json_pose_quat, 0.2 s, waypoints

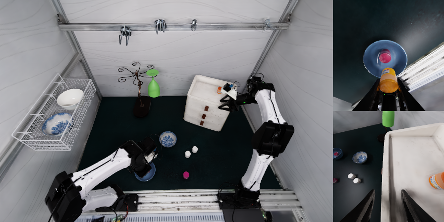R 446 -265 253, 32 70 -64, 91 -41 0, 52. L 129 184 96, 2 -2 -100, -69 -73 0, 32. Camera -130 65 879, 64 -1 -76, -2 -100 0
{"right": {"position": [0.446, -0.265, 0.253], "rotation": [0.230, -0.759, -0.493, -0.358], "gripper": 0.052}, "left": {"position": [0.129, 0.184, 0.096], "rotation": [0.007, 0.929, -0.369, 0.013], "gripper": 0.032}}

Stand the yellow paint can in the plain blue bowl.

{"right": {"rotation": [0.231, -0.758, -0.493, -0.359]}, "left": {"position": [0.121, 0.197, 0.100], "rotation": [0.003, 0.934, -0.356, 0.010], "gripper": 0.000}}
